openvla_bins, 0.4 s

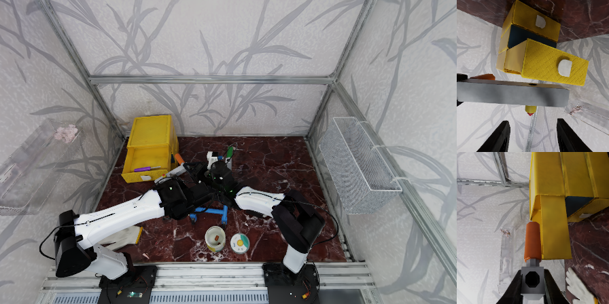R -166 61 802, -84 -34 41, 12 63 76, 22. L -230 107 735, -48 -36 80, -80 57 -22, 49. Camera 903, 1 -63 -77

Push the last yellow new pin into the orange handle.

128 129 127 128 127 127 43 137 134 125 150 174 105 164
